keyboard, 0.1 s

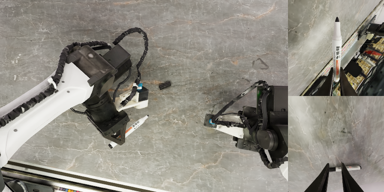R 267 696 12, 2 99 13, 18 -13 97, 28. L -55 646 -19, 30 71 -64, 56 -67 -49, 13. Camera 748, 1 99 13, 100 -1 0

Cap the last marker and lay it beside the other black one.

R> a2 w2 L> a2 s1 x13
